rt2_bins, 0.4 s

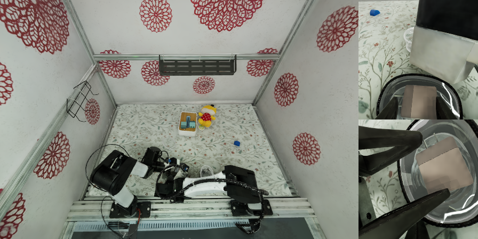R 135 90 30, 57 12 -81, -40 -82 -40, 0. L 186 58 46, -2 -92 -39, -100 2 0, 44. Camera -134 62 879, 64 -1 -77, -2 -100 0

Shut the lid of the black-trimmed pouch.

0 133 121 129 131 129 127 254 128 128 128 128 128 128 134
